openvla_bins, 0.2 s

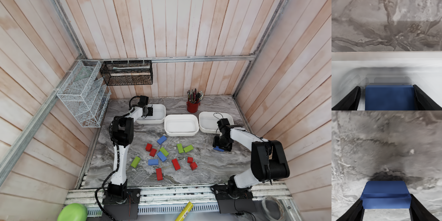R 353 244 905, 5 58 82, 94 24 -23, 63. L -158 15 1121, 1 9 100, 100 -1 -1, 74. Camera 897, -2 -63 -78

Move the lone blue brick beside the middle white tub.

127 122 123 129 127 127 59 128 123 122 128 127 127 200
